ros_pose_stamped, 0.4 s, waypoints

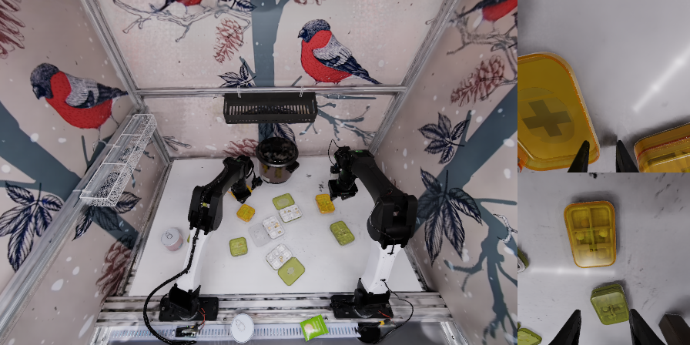R 379 -283 124, -2 -1 -100, 6 -100 0, 42. L 448 139 17, -2 0 -100, -86 -51 1, 21. Camera -118 50 887, 65 0 -76, -1 -100 -1
right_pose: {position: {x: 0.3793, y: -0.2830, z: 0.1237}, orientation: {x: 1.000, y: 0.028, z: -0.010, w: 0.003}}
right_gripper: {position: 0.0418}
left_pose: {position: {x: 0.4476, y: 0.1386, z: 0.0172}, orientation: {x: 0.869, y: -0.495, z: -0.008, w: 0.002}}
left_gripper: {position: 0.0213}

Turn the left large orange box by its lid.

right_pose: {position: {x: 0.3793, y: -0.2830, z: 0.1236}, orientation: {x: 1.000, y: 0.028, z: -0.010, w: 0.003}}
right_gripper: {position: 0.0415}
left_pose: {position: {x: 0.4494, y: 0.1409, z: 0.0141}, orientation: {x: 0.870, y: -0.494, z: -0.008, w: 0.003}}
left_gripper: {position: 0.0201}
